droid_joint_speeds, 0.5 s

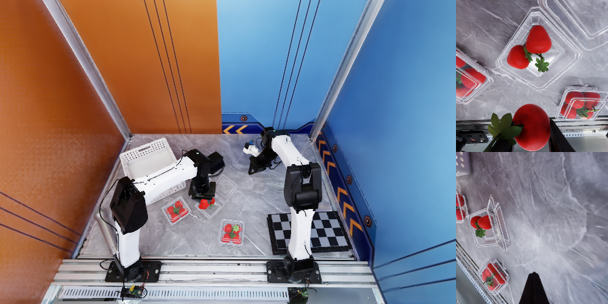R joints 9 121 105 -75 -30 -21, 388 -162 129, -8 49 -87, 48 -74 -47, 0. L joints -44 114 100 -81 6 -42, 242 43 130, -14 -1 -99, -4 -100 1, 35. Camera -132 -66 892, 65 1 -76, 1 -100 -1

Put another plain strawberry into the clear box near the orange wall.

[0.00, 0.00, 0.00, 0.00, 0.00, 0.00, 1.00, -0.03, 0.02, -0.10, 0.14, 0.01, -0.04, 0.67]
